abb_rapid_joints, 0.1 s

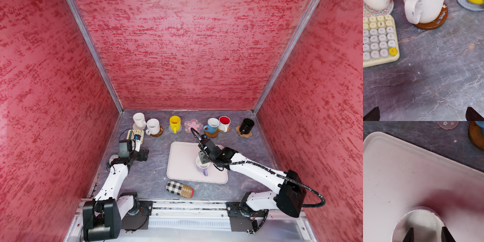R joints 49 77 57 -38 17 24, 258 -88 149, 55 18 -81, 33 -94 2, 29. L joints 6 59 32 -20 12 12, 295 301 111, 68 -13 -72, -18 -98 0, 91. Camera -149 37 928, 64 1 -76, 1 -100 0
T_ROB_R: MoveAbsJ [48.9,76.6,57.0,-38.2,16.6,23.9], vmax, fine, tool0;
T_ROB_R: g_MoveTo 29.3;
T_ROB_L: MoveAbsJ [6.4,59.3,32.1,-19.7,11.7,11.5], vmax, fine, tool0;
T_ROB_L: g_MoveTo 91.5;

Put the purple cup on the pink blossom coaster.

T_ROB_R: MoveAbsJ [53.8,75.1,52.7,-34.9,19.4,27.7], vmax, fine, tool0;
T_ROB_R: g_MoveTo 29.7;
T_ROB_L: g_MoveTo 92.2;
